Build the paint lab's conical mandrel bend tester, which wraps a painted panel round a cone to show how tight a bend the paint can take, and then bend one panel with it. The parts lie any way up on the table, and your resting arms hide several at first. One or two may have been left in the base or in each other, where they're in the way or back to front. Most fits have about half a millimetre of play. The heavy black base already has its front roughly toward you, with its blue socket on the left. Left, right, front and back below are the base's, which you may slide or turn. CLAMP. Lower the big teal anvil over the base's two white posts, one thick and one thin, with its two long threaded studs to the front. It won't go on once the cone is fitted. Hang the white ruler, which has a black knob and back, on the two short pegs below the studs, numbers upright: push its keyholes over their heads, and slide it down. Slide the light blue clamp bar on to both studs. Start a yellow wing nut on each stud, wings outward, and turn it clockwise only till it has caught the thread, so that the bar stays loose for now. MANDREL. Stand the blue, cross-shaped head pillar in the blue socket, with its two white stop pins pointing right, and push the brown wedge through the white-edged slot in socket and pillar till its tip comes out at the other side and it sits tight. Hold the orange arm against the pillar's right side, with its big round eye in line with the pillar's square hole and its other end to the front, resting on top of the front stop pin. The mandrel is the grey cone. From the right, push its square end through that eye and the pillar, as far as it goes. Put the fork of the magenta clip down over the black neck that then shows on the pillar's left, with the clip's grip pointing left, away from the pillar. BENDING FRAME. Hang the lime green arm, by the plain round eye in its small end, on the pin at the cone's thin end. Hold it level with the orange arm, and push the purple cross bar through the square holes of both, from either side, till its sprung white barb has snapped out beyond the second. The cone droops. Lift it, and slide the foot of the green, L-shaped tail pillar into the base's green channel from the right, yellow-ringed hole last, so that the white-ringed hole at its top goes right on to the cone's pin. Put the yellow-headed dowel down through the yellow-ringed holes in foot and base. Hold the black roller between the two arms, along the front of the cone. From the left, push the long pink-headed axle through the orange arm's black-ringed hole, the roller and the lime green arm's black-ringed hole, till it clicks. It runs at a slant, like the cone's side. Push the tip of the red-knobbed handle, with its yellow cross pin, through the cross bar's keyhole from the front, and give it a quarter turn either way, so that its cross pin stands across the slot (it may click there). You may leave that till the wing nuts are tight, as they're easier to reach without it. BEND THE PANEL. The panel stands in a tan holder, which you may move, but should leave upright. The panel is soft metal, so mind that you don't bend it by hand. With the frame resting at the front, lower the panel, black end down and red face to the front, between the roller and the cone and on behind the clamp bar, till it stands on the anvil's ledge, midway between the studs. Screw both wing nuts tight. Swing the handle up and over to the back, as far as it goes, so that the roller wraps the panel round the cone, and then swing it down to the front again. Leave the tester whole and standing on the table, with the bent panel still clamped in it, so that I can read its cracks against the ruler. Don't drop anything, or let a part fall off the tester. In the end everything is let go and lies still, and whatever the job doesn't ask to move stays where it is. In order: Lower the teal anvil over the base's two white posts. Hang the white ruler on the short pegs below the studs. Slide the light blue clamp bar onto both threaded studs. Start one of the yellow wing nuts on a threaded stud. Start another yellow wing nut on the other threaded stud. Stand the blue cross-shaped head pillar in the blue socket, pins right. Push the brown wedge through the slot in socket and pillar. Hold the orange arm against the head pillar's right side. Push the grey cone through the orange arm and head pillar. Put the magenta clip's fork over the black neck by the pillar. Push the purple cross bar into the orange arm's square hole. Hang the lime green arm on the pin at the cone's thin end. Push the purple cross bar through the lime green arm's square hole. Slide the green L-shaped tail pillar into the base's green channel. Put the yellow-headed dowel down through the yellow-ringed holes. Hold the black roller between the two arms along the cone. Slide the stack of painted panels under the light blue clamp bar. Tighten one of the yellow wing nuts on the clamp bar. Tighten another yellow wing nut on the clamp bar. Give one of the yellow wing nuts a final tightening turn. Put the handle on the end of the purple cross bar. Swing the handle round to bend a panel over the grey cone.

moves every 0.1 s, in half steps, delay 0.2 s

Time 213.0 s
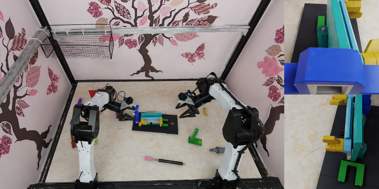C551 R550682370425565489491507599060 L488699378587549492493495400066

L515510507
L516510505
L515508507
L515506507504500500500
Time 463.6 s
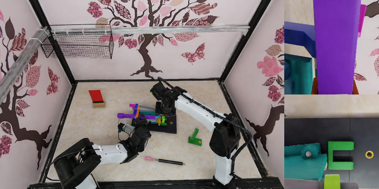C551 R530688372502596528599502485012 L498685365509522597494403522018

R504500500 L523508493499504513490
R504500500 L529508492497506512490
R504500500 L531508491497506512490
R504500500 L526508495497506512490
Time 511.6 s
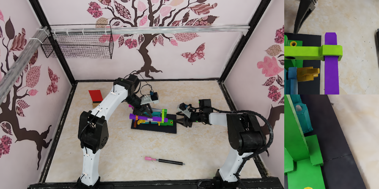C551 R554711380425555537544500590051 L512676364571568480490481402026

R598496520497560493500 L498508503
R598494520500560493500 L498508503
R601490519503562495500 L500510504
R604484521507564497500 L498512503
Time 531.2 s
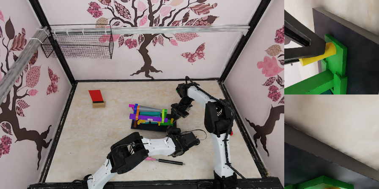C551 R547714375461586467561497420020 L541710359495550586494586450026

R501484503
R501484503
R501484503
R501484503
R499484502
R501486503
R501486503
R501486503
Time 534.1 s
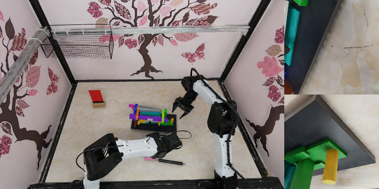C551 R551700377461587471571508430052 L515708344490575565533564430046

R505490473525460506500 L447476472470468468500
R503490472526458507500 L455472470470466465500
R502494473528458508500 L457476467469464467500
R502498473526458507500 L457478462469464467500
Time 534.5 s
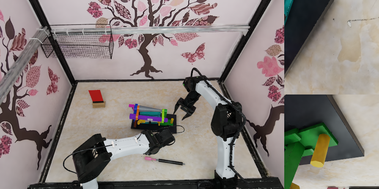C551 R553697372462588472580516442052 L507707341492584553550550429046

R502500473526456507500 L458478461469464467500
R502500473526456507500 L461478457468464469500
R503502472527456505500 L464476459468462469500
R504504470527458505500 L468476460468462469500
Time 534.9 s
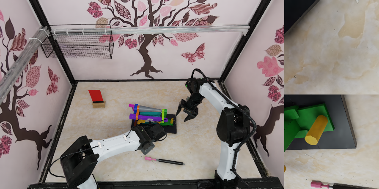C551 R554693367463590476588525459052 L500704338497592540568531434046

R503504472527458505500 L468478460468462469500
R503506472527456505500 L472480462469462470500
R504508474527456505500 L478480463469464470500
R503512472526456504500 L481482465468464471500
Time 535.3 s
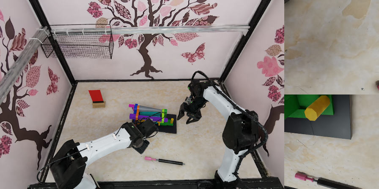C551 R556691361464591480592532478052 L494702334504596527583511445046

R503512472526456504500 L482482468467462470500
R503514472527458502500 L484480469467462470500
R503514472527458502500 L485478467468462469500
R502516473527458502500 L490474466468462469500
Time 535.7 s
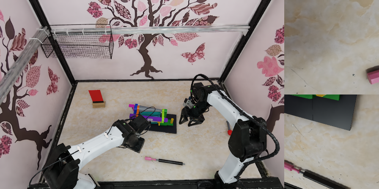C551 R557689355464592484593536498052 L490700332513598515592494462046

R500518474527460502500 L491472464468464469500
R494520475525460501500 L493472465467464470500
R490522475525462501500 L493474465467464470500
R486522477527462502500 L494478468465464474500
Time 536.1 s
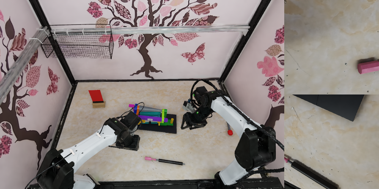C551 R558689349465593489591537518052 L487699330524597505596478482046

R483524478525462501500 L495480469462464474500
R480524479527462502500 L495480474462464474500
R476524481527462502500 L494480475462464474500
R478526479527462502500 L495476478463464473500
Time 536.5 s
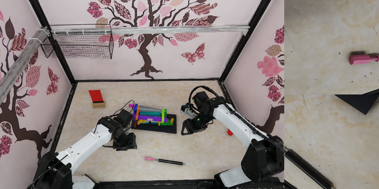C551 R557690343465593493586535537052 L484697328534594496594466505046

R476524481528462501500 L497470482466464472500
R476524481528462501500 L499468486465464469500
R478526479528460501500 L500466488465464469500
R479526480527462502500 L499464490465466469500
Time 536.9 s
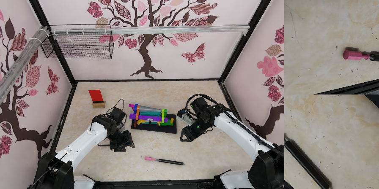C551 R554691336464593497577531555052 L482697328544589490587460529046

R481528481527462502500 L501462491465466469500
R480528483527462502500 L501460491466468468500
R478528482528462503500 L501460494466468468500
R478528482528462503500 L497464493464468466500
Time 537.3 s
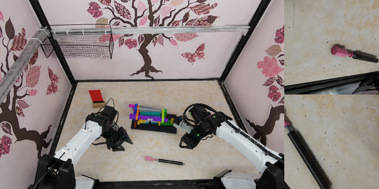C551 R551693330463593501565525571052 L479694329556582488575456550046

R480528483528462503500 L493468493463470468500
R482528484528462503500 L485470502462470470500
R482528484528462503500 L480468509462470470500
R482530484529464506500 L475466518463468468500
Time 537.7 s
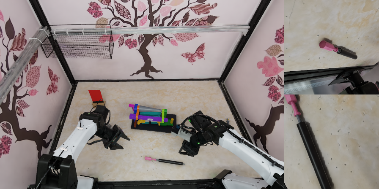C551 R549695325460592505551518584052 L476692331567573489559456567046

R482530484529464506500 L472460527468468469500
R482530484527468505500 L465458535472468469500
R482526487523470505500 L463460538474468470500
R483520497517480503500 L477464523481476474500
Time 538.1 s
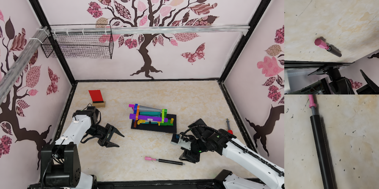C551 R548698319457590508535509593052 L469692335575565489542465584046

R485520502514486504500 L482464522484478476500
R484522504512488503500 L483464520487480478500
R485524502512488503500 L480466525487478478500
R485520505511490502500 L489468519491482480500
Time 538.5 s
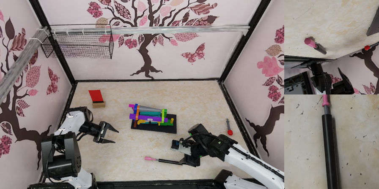C551 R547700316454588509526503597052 L463692339581559494528471592046

R482522506511492502500 L498474511488484481500
R481526507511492502500 L505478508485486482500
R482526506511492502500 L505480508485486482500
R485524509508496502500 L511482505489488484500
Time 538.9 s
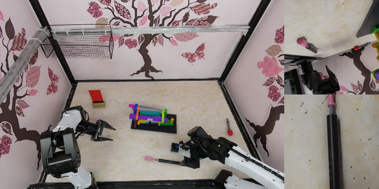C551 R546702315453588510521501598052 L459692342583556498520474594046

R484520514506498501500 L517480503494492487500
R484522514 L522482502496494488500
R484526511 L526486500497496489500
R485526509502500501500 L525484497497496489500
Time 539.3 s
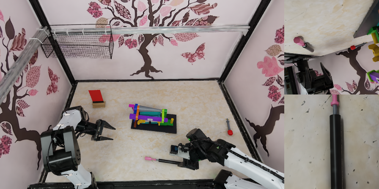C551 R546704314453587510520499598052 L459693343584554498517476596046

R488520509 L520480498497496489500
R488516512 L513476498497494489500
R489514510 L511474497497496489500
R489514510 L512472496497496489500
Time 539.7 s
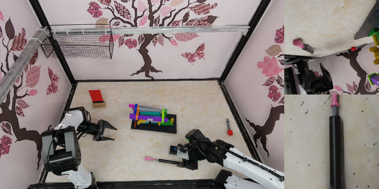C551 R545706314453587510519499598052 L461695343584554498518477596046

R490514508 L512472496497496489500
R493510507 L512474496497496489500
R494504506 L510480495498498492500
R495502504 L506488494
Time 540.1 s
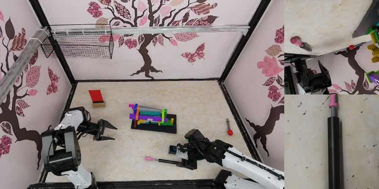C551 R544707315452587510519499598052 L462693343585553499516476596046

R496500502 L502494497
hold
hold
hold
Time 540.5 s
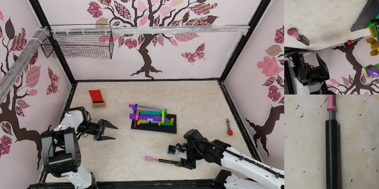C551 R543707316452587511520498598052 L463691342587550499514477596046

hold
R488512509502502501500
R471524520506506506500
R472520518506504506500
R473522517506504506500
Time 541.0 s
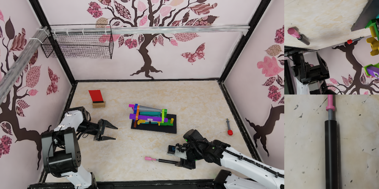C551 R543708316452587512520498598052 L463691342587550499514477596046

R476518513504502505500
R476522509
R484516507
R484510507503500502500
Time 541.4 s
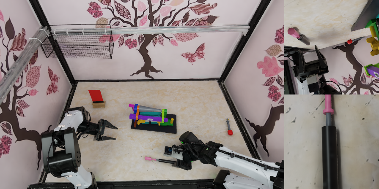C551 R540714317453587511520498598052 L463691342587550499515477596046

R484508507
R485512505
R488512504502500501500
R491506506
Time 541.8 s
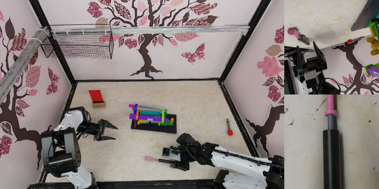C551 R538717316453587511520498598052 L463691342587550499515477596046

R491506506
R491508504501498503500
R492510502
R493506500
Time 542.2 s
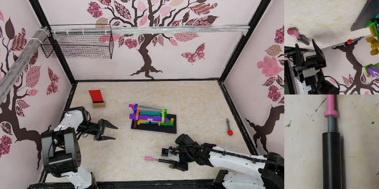C551 R537719317453588511520498598052 L463691342587550499515476596046

R493498500
R495496501
R495496501
R496496502
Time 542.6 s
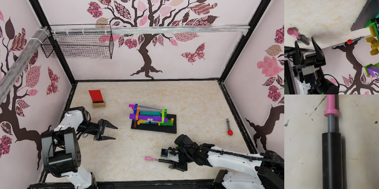C551 R537721317453588511520498598052 L463691342587550499515476596046

R497498501
hold
hold
R498498499500500500460
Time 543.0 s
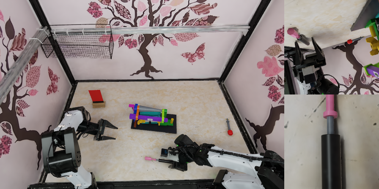C551 R537721317453587511520498598052 L463691342587550499515476596046

R498500499500500500460
R498498499500500500467
R498498499500500500484
R498498499500500500485
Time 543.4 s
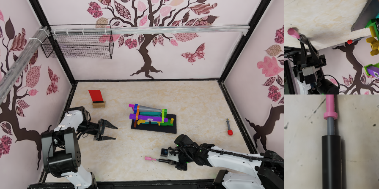C551 R537720317453587511520498598016 L463691342587550499515477596046

R498498499500500500485
hold
hold
hold
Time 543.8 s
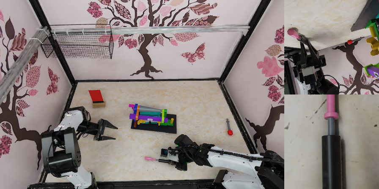C551 R537720317453587511519498598015 L463691342587550499515476596046

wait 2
R500478500
R501458498
R499440502
R493432507498500499490
R482440526508502495490
R471452543514506492490
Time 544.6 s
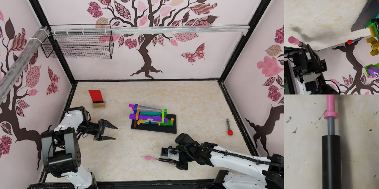C551 R536714317452587511519498598015 L463691343587550499515476596046

R473468544517508492490
R466468547517506492490
R460460550520504494490
R445450556521504496490
